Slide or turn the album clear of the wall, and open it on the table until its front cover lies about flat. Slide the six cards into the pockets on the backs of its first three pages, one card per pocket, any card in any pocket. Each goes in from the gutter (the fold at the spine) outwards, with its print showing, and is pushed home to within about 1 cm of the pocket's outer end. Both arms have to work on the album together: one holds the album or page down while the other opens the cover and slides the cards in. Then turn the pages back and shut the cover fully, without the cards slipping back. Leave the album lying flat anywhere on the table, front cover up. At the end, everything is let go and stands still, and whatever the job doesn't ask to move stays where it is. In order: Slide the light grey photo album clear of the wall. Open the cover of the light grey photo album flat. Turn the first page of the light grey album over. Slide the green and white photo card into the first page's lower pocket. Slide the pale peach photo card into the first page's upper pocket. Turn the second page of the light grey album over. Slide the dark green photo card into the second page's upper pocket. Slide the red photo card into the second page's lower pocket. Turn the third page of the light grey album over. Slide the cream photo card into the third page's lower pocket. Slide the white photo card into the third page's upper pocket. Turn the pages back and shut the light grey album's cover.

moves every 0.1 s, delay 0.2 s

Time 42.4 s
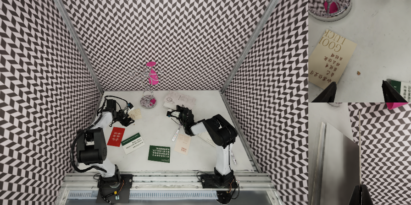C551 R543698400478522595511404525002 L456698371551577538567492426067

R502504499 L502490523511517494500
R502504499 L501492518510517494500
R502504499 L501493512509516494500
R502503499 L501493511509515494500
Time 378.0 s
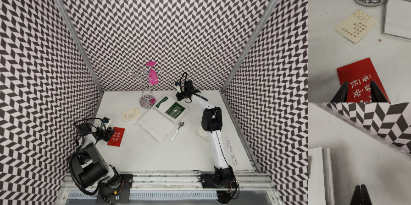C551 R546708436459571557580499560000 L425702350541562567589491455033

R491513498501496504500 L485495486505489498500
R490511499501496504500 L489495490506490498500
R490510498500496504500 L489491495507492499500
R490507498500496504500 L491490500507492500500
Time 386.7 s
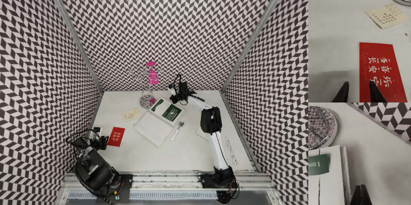C551 R532705426449571549571503570000 L414709340518559578598487487031

R499497501
hold
hold
R500503499
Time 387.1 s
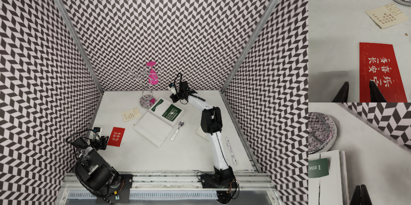C551 R532703428448569551571501570000 L414709340518559578598487487031

R500504499
R500502499
R500502499
hold
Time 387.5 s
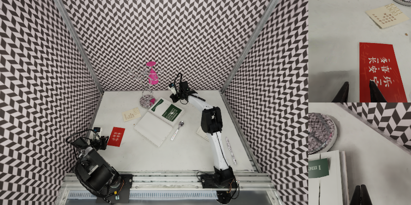C551 R532703427448569551571501570000 L414709340518559578598487487031

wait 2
R497494486500497500500
R494487473500495501500
R492479463501492502500
R492476476504493503500
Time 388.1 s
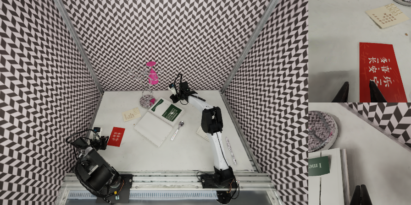C551 R533704425448570549571502571000 L414709340518559578598487487031

R483478477505493503500
R476486473504492503500
R472494464501492502500
R476495472501493501500
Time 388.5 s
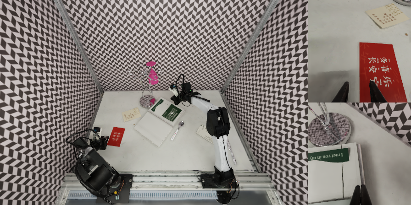C551 R532697416444568548567503574000 L414709340518559578598487487031

R475491475503494502500
R475491475503495502500
R473494469502495502500
R476495476502496502500
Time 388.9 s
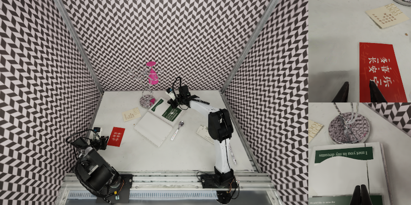C551 R525695405440567544561503579000 L414709340518559578598487487031

R475495477502496502500
R474496477501497502500
R471498472501497502500
R476498478
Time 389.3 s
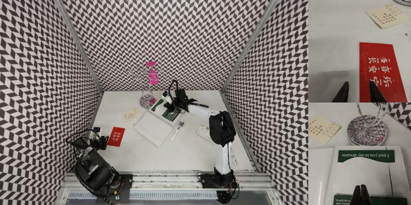C551 R517693396436565541556503583000 L414709340518559578598487487031

R475498479501499501500
R475499480502499501500
R472500475502499500500
R478501480
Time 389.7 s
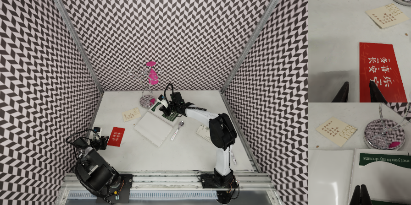C551 R508692387432564537551504586000 L414709340518559578598487487031

R476500481501500500500
R475501481501500501500
R472502477501500501500
R477503482
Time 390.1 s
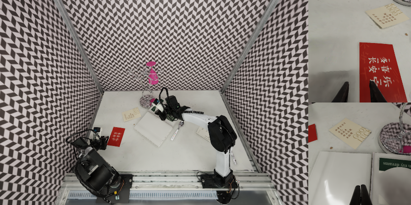C551 R500692378430563534547503588000 L414709340518559578598487487031

R475502481501500501500
R474501482502500501500
R470503478502499501500
R476503482
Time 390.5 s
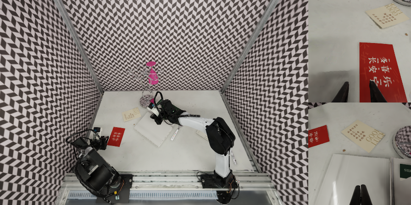C551 R491693370428562532543504590000 L414709340518559578598487487031

R474505482501500500500
R474508483501500500500
R469510479501500500500
R474511484
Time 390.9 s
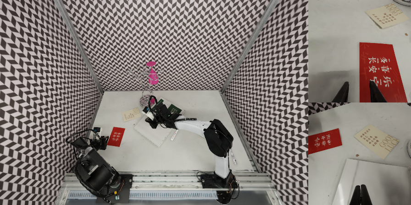C551 R482692362426560529539503592000 L414709340518559578598487487031

R471515484500500500500
R470518486500500499500
R464521484500499499500
R470518488
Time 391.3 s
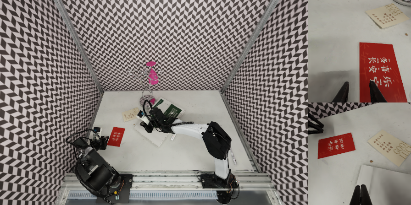C551 R474691354423558527535503594000 L414709340518559578598487487031

R468517487501499500500
R467517487501500500500
R461519485501499501500
R468519487
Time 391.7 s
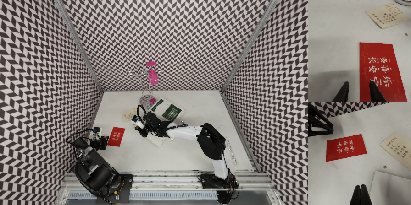C551 R465693347422558523531503595000 L414709340518559578598487487031

R468521487501498500500
R467522489501498500500
R460524487501497501500
R468523488
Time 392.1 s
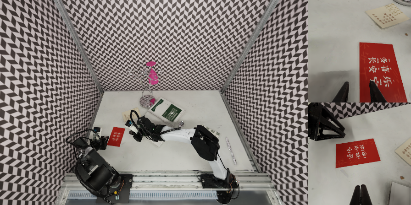C551 R456696341420556520526503597000 L414709340518559578598487487031

R472528492501496500500
R476530499501495500500
R476531503502495501500
R479531501502494501500
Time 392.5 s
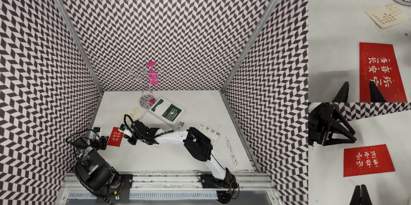C551 R447699336418555516520502598000 L414709340518559578598487487031

R482528500502494501500
R484523500502495501500
R487518501501496501500
R491519501
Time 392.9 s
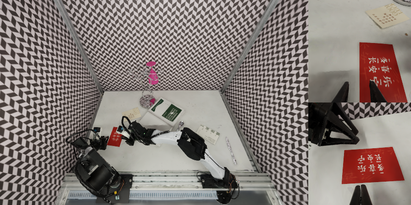C551 R442705336416553512515502599000 L414709340518559578598487487031

R493522501
R494526501
R495529501
R496529501
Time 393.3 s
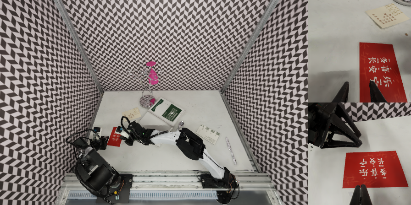C551 R440705336415552510513501599000 L414709340518559578598487487031

R496525501
R497523501
R498523501
R498523501
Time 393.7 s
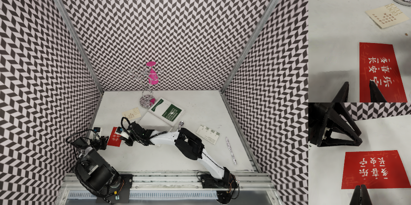C551 R440707336415551510512501599000 L414709340518559578598487487031

R498524501
R499521501
R499511501
R498499502
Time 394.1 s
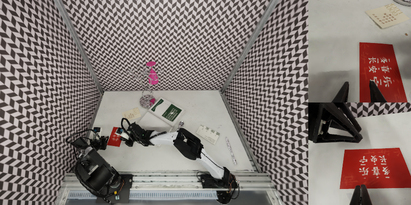C551 R440711336415553510512502599000 L414709340518559578598487487031

R497493502
R498494502
R500497501
hold
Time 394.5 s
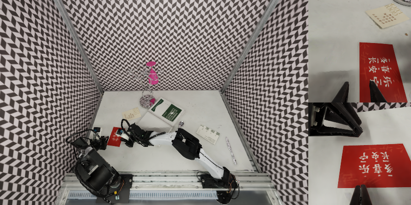C551 R439713336416553509512501599000 L414709340518559578598487487031

hold
R503504496
R505509492
R506514493
R506515494
R502511495
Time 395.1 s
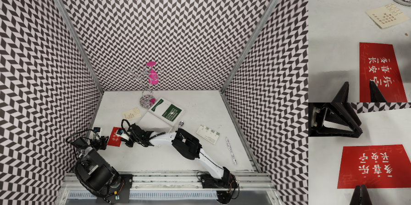C551 R440714336416553510512501599000 L414709340518559578598487487031

R501512496
R502517496
R503522495
R504525494499500497500
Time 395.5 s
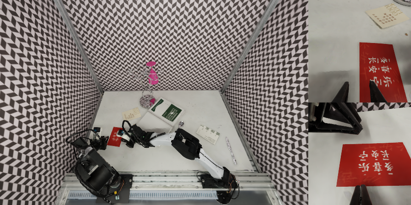C551 R440714336415551511512500599000 L414709340518559578598487487031

R504526494499500496500
R503524494499500497500
R502521495499500497500
R502518494
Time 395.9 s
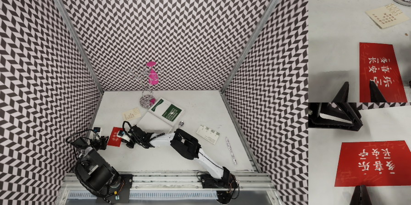C551 R440717336414551511512500599000 L414709340518559578598487487031

R502515495
R502513495
R502513495
R502513495
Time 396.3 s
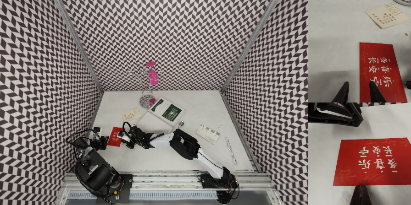C551 R440719336415551511512500599000 L414709340518559578598487487031

R503513495
R503513495499500497500
R504513496498500497500
R505513497498500497500
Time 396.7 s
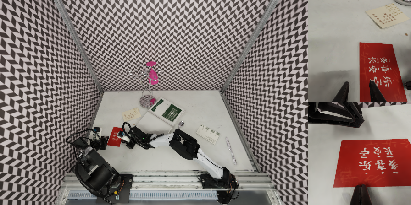C551 R439719336414550511513500599000 L414709340518559578598487487031

R505512497498500496500
R505512497498500496500
R505512497498500496500
R505512497498500496500
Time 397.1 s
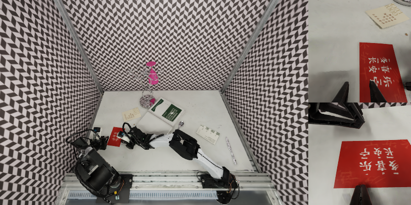C551 R439719336414549511513499599000 L414709340518559578598487487031

R505512497498500496500
R505512497498500496500
R505511497498500496500
R505511497498500496500
R504510498498500497500
R504510498498500497500
R504510498498500497500
R504509498499500497500
R504509498499500497500
R504509498499500497500
R504509498498500497500
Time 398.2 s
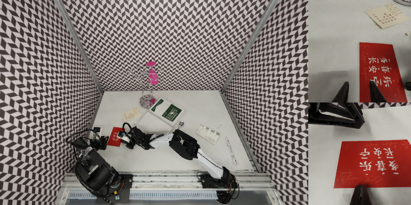C551 R439719336414549511513499599000 L414709340518559578598487487031

R504509498498500497500
R504509498499500497500
R504509498499500497500
R504510498499500497500 L504514497
R504511498498500496500 L508528494
R504512498498500496500 L510532492
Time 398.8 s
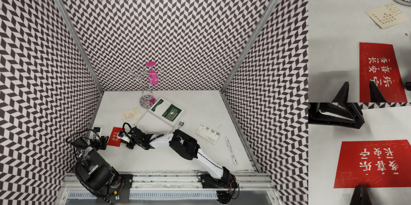C551 R439719336414549512513499599000 L414709340518559579598487487031

R504512498498500496500 L507521494
R504512498498500496500 L499505500503499502500
R504512498498500496500 L498502502503499503500
R504512498498500496500 L503508500
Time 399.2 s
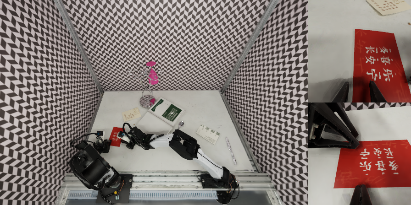C551 R439719336414549512513499599000 L417718338519560577598485488031

R504512498498500496500 L507511498
R504512498498500496500 L508511497
R504512498498500496500 L512507497
R504512498498500496500 L518507495
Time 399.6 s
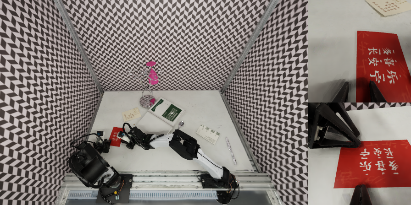C551 R439719336414549512513499599000 L416719339517559579598488487031

R504512498498500496500 L520506493498499497500
R504512498498500496500 L520506491497498496500
R504512498498500496500 L515505492497497496500
R504512498498500496500 L513504493497498496500
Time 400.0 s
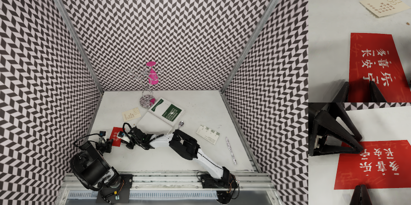C551 R439719336414549512513499599000 L420719339517557580598490486031

R504512498498500496500 L513504493497499495500
R504512498498500496500 L514504493497500494500
R504512498498500496500 L514504493497500494500
R504512498498500496500 L514505492497501494500
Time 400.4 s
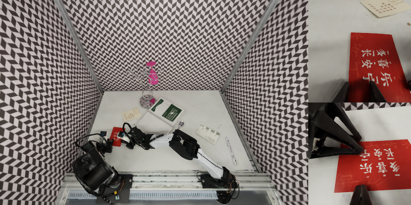C551 R439719336414549512513499599000 L421718339514558581599492488031

R504512498498500496500 L513505492497501494500
R504512498498500496500 L512506492496501493500
R504512498498500496500 L511505492496501493500
R504512498498500496500 L510503493497501493500
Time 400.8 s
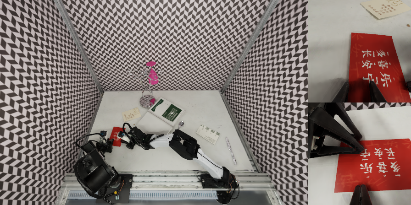C551 R439719336414549512513499599000 L421717339514557581599493488031

R504512498498500496500 L510499493497501494500
R504512498498500496500 L510495493497501494500
R504512498498500496500 L513488493496502488500
R504512498498500496500 L514483493495502481500
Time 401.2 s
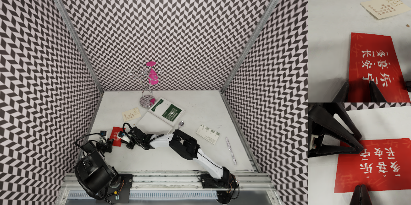C551 R439719336414549512513499599000 L421716339514558581599493489031

R504512498498500496500 L516482493495502474500
R504512498498500496500 L517482493495502470500
R504512498498500496500 L519483493495502468500
R504512498498500496500 L521483493494501467500
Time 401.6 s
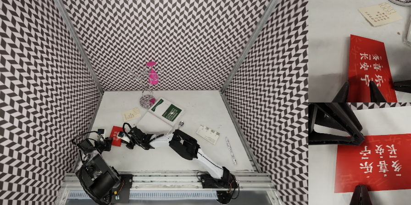C551 R439719336414549512513499599000 L421711339521558579597481488031

R504512498498500496500 L523484493495501471500
R504512498498500496500 L524484492496501475500
R504512498498500496500 L519489493498500482482
R504512498498500496500 L514492495499500487482
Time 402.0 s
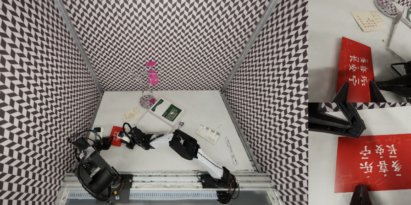C551 R439719336414549512513499599000 L425706338535555576590458488031

R504512498498500496500 L509493497500500492490
R504512498498500496500 L506494498500500494500
R504512498498500496500 L505494498500500495500
R504512498498500496500 L504494499501500495500
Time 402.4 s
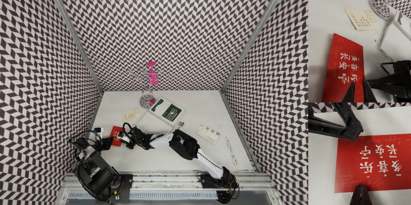C551 R439719336414549512513499599000 L428705337540553575586450489014

R504512498498500496500 L503494500501499497486
R504512498498500496500 L501495500501499498486
R504512498498500496500 L500497500
R504512498498500496500
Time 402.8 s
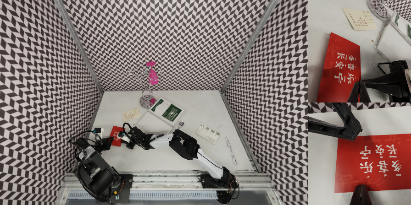C551 R439719336414549512513499599000 L429704337542551575584447489001

R504512498498500496500
R504512498498500496500
R512490497498500496500 L500483500
R520469496498500496500 L500465500
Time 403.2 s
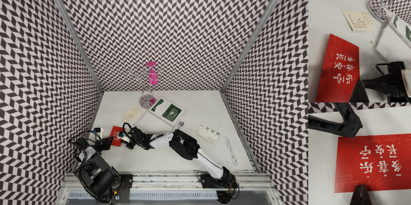C551 R439719336414549512513499599000 L429703337542550575583446489000

R519470496498500496500 L499468500
R510471500 L502482498
R499470505502500504500 L506502494496500496500
R496470506503500506500 L505506495496500497500
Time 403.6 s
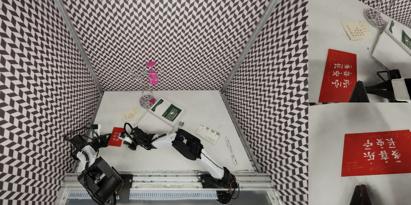C551 R444719333418556509513502599000 L427693338541549577585449488000

R496470506503500506500 L503505497
R496470506503500506500 L502504498
R495470506503500506500 L501504498
R494472507503500507500 L501504498
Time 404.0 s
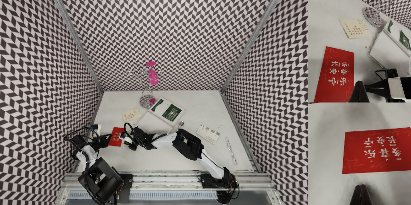C551 R445719333418557509513502599000 L429693337542550576584446489000

R492472507503500508500 L501504499
R490472506504500508500 L501504499
R490473505504500508500 L500503499
R490473505504500508500 L500503499
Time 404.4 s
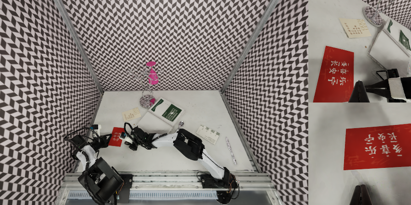C551 R446719332420559508513503599000 L429694337542550576583446489000

R490475505504500508500
R491480505503500507500
R493487504502500505500
R495493503501500503500
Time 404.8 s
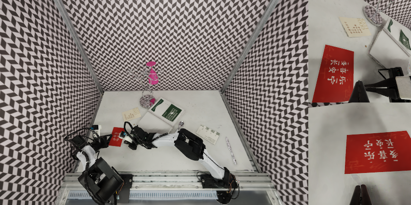C551 R445715333418556509513502599000 L429694337542550575583445490000

R497495502
R497497501
hold
hold
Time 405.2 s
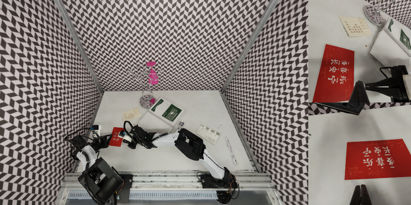C551 R444712333416553510512501599000 L429694337542551575583446490000

R501503500
R501504500
R501504500
R501503500
R501503500
R501503500
R501503500
R497509502500498499500 L493506501501500506514
R492514504500496499500 L486512502502499512509
R494519503500497499500 L480517503502499517513
